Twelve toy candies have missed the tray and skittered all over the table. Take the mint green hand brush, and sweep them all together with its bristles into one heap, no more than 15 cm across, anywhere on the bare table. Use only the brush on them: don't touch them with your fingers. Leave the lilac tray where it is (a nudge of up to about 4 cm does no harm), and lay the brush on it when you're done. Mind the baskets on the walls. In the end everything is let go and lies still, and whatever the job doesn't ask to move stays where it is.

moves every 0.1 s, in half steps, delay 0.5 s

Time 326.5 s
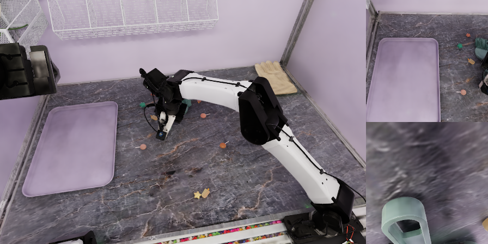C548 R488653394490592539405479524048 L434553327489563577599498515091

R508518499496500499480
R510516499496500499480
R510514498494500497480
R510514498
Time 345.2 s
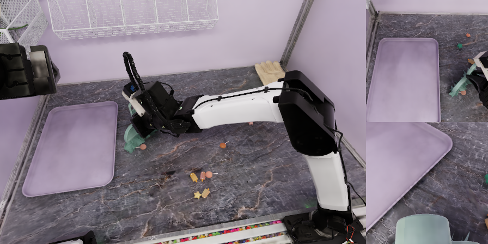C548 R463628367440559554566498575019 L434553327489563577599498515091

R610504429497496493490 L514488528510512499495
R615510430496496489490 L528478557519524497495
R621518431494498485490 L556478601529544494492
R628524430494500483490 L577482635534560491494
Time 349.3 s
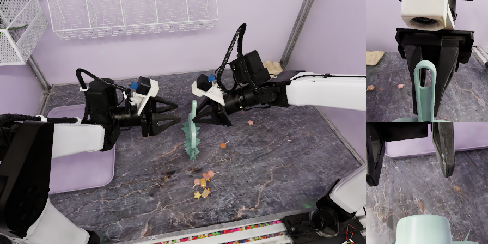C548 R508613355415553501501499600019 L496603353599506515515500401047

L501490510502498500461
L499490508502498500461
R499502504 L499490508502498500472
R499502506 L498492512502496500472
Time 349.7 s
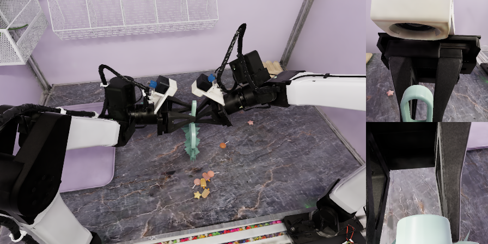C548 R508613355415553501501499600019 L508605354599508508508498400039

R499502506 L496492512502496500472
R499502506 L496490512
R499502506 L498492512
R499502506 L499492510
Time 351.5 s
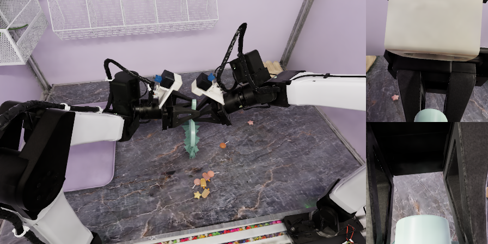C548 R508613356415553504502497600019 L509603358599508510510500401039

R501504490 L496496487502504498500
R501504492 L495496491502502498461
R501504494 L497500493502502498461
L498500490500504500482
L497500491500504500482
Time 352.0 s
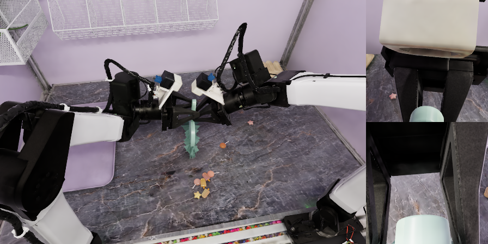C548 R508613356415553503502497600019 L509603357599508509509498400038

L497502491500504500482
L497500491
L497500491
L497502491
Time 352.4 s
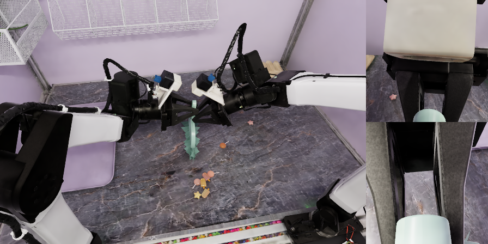C548 R508613355415553502501499600019 L509602356599508509510499400019

L497502491
L497502491
L499502494
L499502494
L501500496
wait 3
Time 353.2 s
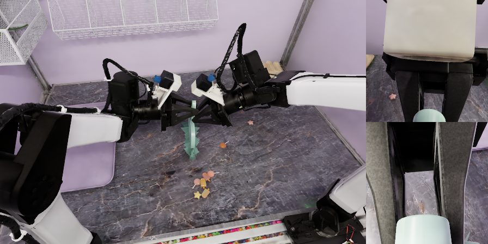C548 R508613355415553501501499600019 L509602356599508509509499400019

R502502502500502498529
R502502502500502498529
R502502502500502498524
L501502508
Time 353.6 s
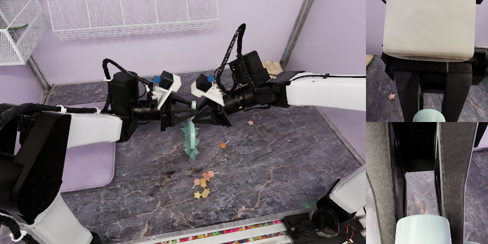C548 R508613354415553501500499600019 L508603356599508509509499400019

L500502512500492502490
L500502512500492502490
R534490487495494493500 L500502512500492502490
R567480470486488488500 L501502510500494500490
R603446477484498485500 L481488548503474494490
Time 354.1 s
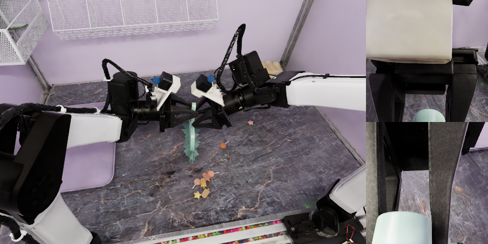C548 R508613354415553500500500600046 L509602354600507504504499400019

R618404483486508488500 L461476587508454489490
R625386504487538482500 L426472633510428485490
R630390521484562473500 L401476661509410483490
R630404525482578471500 L388490667505404482490
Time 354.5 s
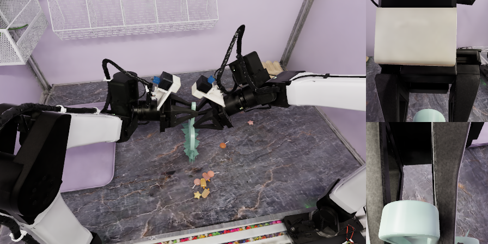C548 R510615354417556499501502600047 L508602355600508506506499400019

R631414528482588471500 L385496665505404482490
R631422515486590474500 L383498661506404485490
R631420505489590478500 L381490660510402487490
R633420489492592483500 L380484656512402490490
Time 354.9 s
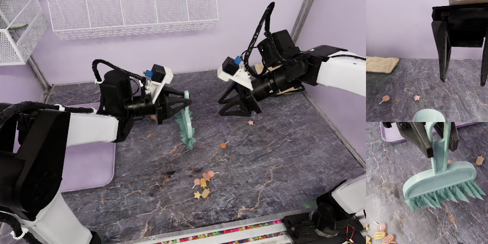C548 R528601357422562507514506599047 L502600366596504529528502404019

R636420482496592487500 L378484652513400492490
R638422466497592491500 L379500646509400495490
R640422458501594494500 L384516641502400500490
R634426445505590497500 L393522636502402502490
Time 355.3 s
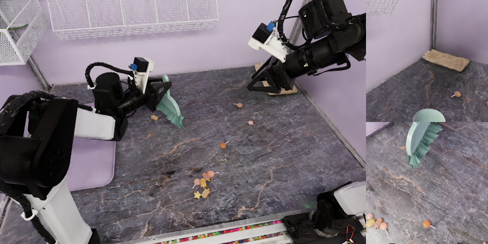C548 R547586362439571534553505585047 L486603389573501569569498427019

R631428436508588499500 L404524629499406506490
R594430453516562502500 L443506615508430503490
R557430472523538506500 L475488601514454498490
R527454492518518503500 L493488562512476498490
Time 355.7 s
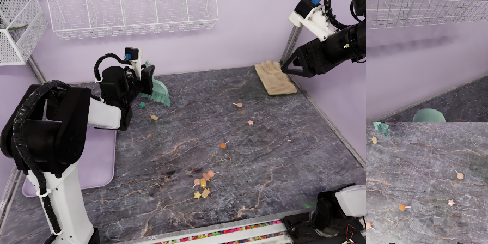C548 R566572359464574556584501554047 L470604411533498594594499467019

R514472502512510502500 L500492530508488499490
R509482505508508501500 L501502508504494501490
R508482503508506501500 L503502507
R505482505508506501500 L505502507
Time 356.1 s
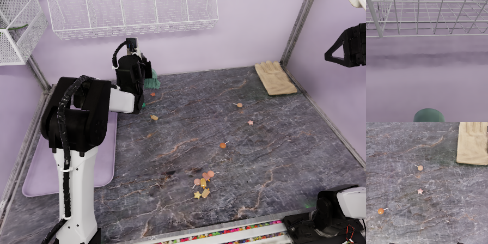C548 R582560351486570570598498521047 L459606432493496600600500507019

R505482505508504501500 L507502507
R503484505508504501500 L507502507
R501486504506502503500 L507498505
R499490504 L506494503
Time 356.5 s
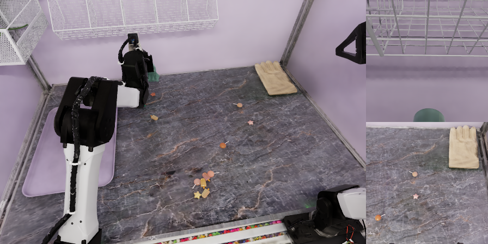C548 R584557350489567574599498517047 L458605437486492599599499514019

R499492504 L502490500
R497494504 L498490500
L498494500
hold
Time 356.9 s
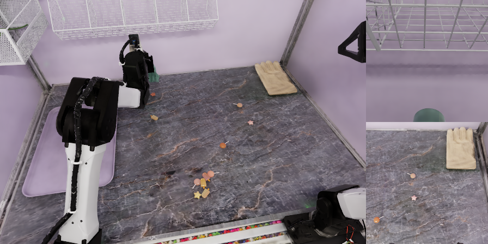C548 R584556350490566575599498515047 L458606438485493599599500515019

hold
hold
L498506498506500499490
L499512496512500498490
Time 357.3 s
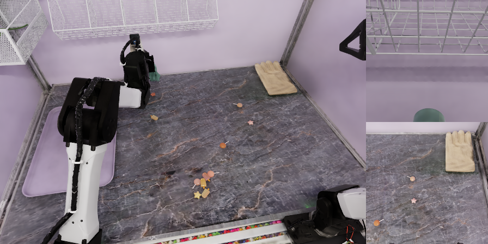C548 R585555350490564576599498514047 L459605438486491599599500515019

L498532498510500498490
L498554498
L497562495496498499490
L495558491494496499490
L493546477490492499490
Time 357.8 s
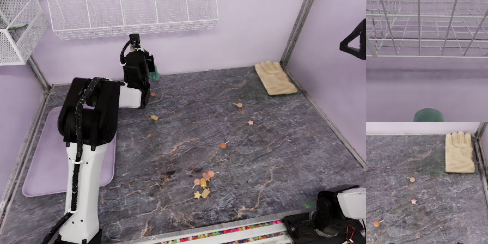C548 R585554350490564576599498514047 L459604438485489598599499515019

L493542467488488498490
L497546453482486499490
L500532443480484497490
L500518429478478497490
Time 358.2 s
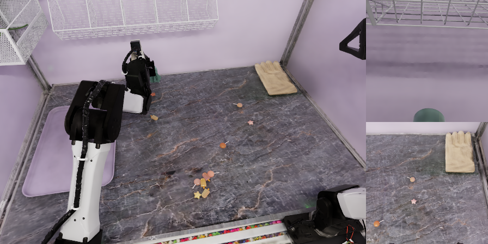C548 R585555350490564576599498514047 L458610438485486598599498515019

L498526419472472496490
L500530405470464496490
L500532393468456495490
L502534377466448495490
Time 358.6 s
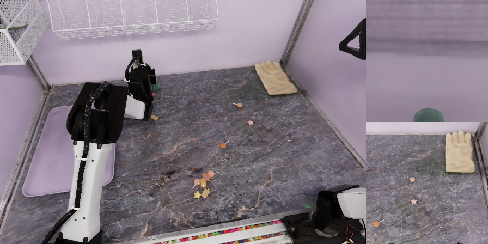C548 R585555350490564576599498514047 L458617434480491598598499520019

L504536365466440497490
L508534376468448497490
L511532388472456500490
L506530408474466500490
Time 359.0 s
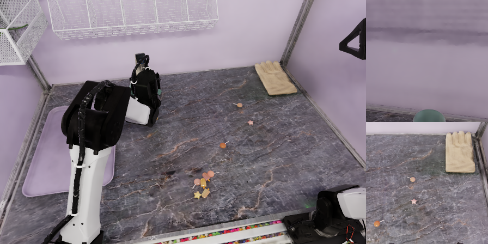C548 R584555350490564576599498514047 L461617423469498595595499531019

L504530418476472500490
L505528428478478501490
L508528432478484501490
L511526437480490501490
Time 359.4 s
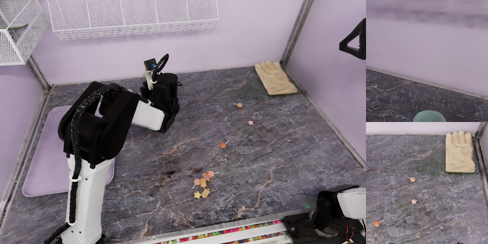C548 R584555350490564576599498514047 L468617407450509586586499550019

L513526437478492501490
L518528436478496501490
L522528434478500499490
L536526420480508499490
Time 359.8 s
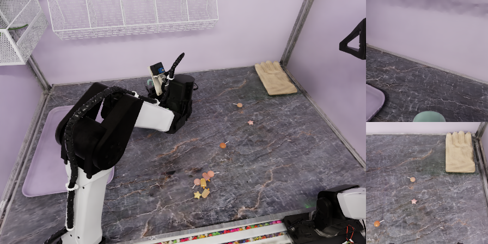C548 R584555350490564576599498514047 L472617398441515579580499560019

L548526408480516499490
L561520400486524498490
L562516396490528499490
L553514391491528503490
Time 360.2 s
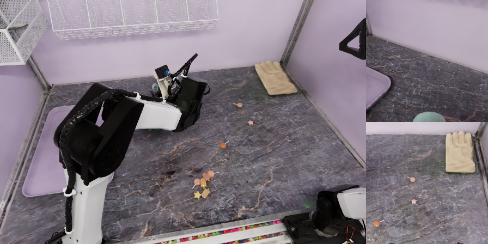C548 R584555350490564576599498514047 L477617392440519577579498562019

L545512389493526505490
L533516384491524507490
L524522380487522508490
L512520380488518510490
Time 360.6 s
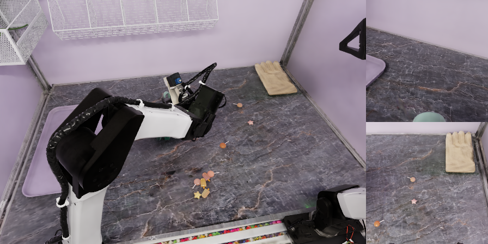C548 R584555350490564576599498514047 L488617381448524582584497554019

L503518381490514511490
L493516394492510511490
L486514407492506513490
L477512434494500513490
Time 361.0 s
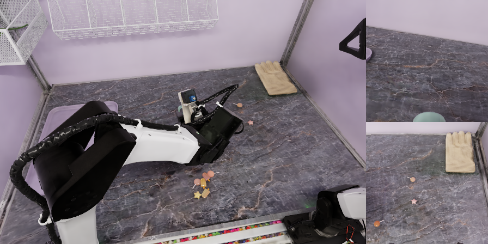C548 R584555350490564576599498514047 L500617365463524590592497539019

L476510454494498511490
L476508468496498512490
L479506475496498514490
L491474505498502514490
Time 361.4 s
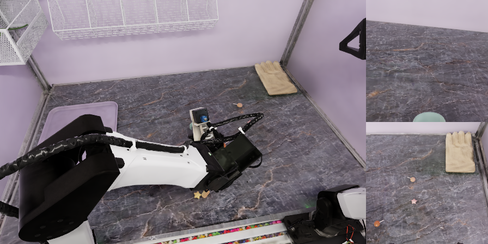C548 R584555350490564576599498514047 L507617348474526593596496528019

L501444535500506514490
L507424552498510512490
L507408562497510506490
L548402582499524504490
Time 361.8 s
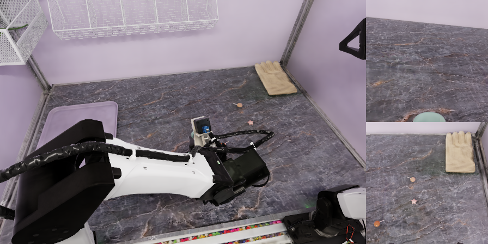C548 R584555350490564576599498514047 L508617342475527593596495527019

L588408600503540505490
L609434613503546509490
L616460620502548512490
L620482621504548515490
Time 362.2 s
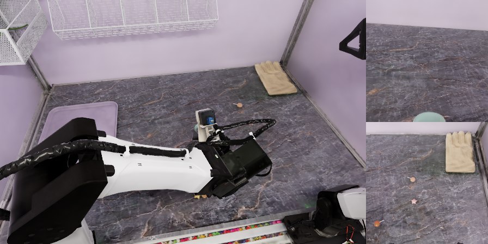C548 R584555350490564576599498514047 L510612347477527594597497524019

L620490617506548513490
L623484613515548510490
L627478610521550507490
L628472608534554503490
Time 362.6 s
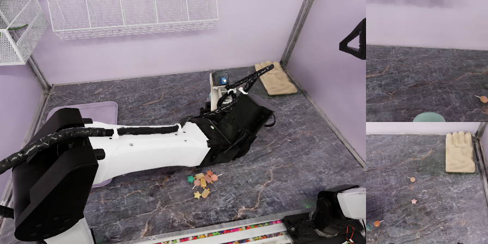C548 R584555350490564576599498514047 L523597363492525597599493510019

L630468604543556498490
L622480601556558492490
L619490597563562487490
L581538593544544488490
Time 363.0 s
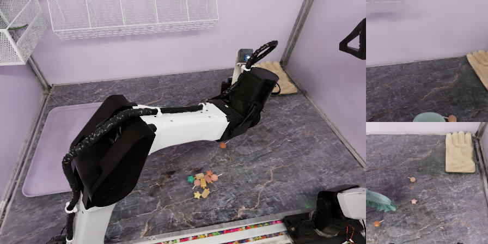C548 R584555350490564576599498514047 L542596383511520597599497489019

L547576590524526491490
L520558556509514495490
L509522524504510499490
L506494501502508500490
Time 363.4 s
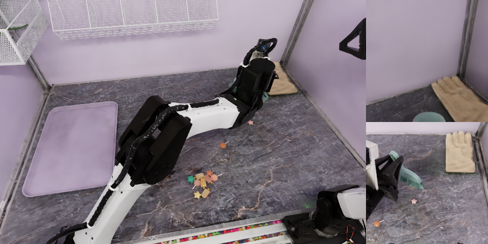C548 R584555350490564576599498514047 L561595401535499594594498465019

L505476497502508498490
L503476496503506496490
L502476498503504496490
L500478500
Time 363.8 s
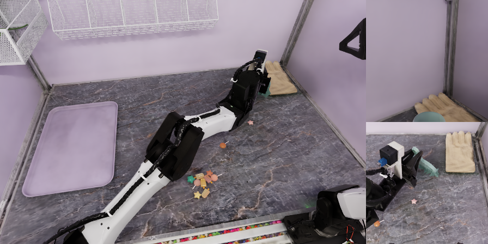C548 R584555350490564576599498514047 L568608415545486588589500454019

L498478500
L498484500
L496488501
L496488501
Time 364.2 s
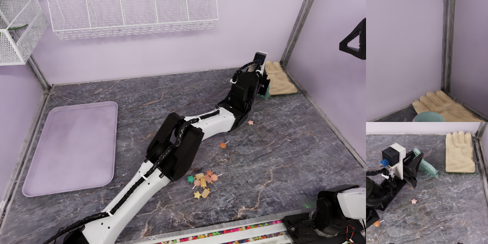C548 R584555350490564576599498514047 L569609415547486587588500452019

L496490501
L496490501
L496490501
L496490501
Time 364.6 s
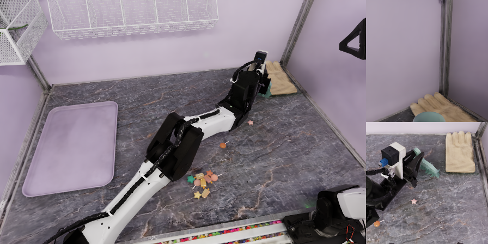C548 R584555350490564576599498514047 L569607414548485586587500451019

L496490501
L498492502
L498498500
hold
L500506500
L500508500
L500508500
L500506500
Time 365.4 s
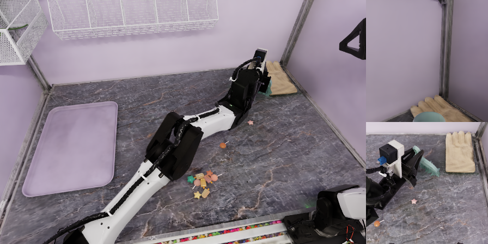C548 R584555350490564576599498514047 L569605415548484586587499451019

L500506500
L500508500
L502522500496500501490
L502536500493500503490
L504548501491502505490
L504558501489502504490
L504558501489502504490
L504562501489500506490
L504562499489500508490
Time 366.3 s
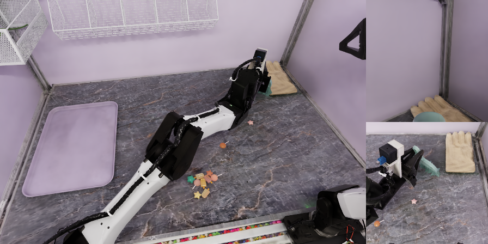C548 R584555350490564576599498514047 L569606415548485586587499451019

L504566499489500508490
L496562487484500510490
L489550476480500511490
L478536456476500513490
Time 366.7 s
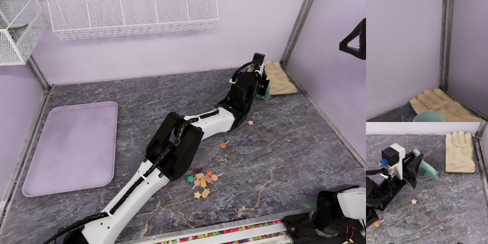C548 R584555350490564576599498514047 L569610415548488587587498451019

L476518444476502513490
L472520429474504512490
L469522421476504513490
L468522402476508513490
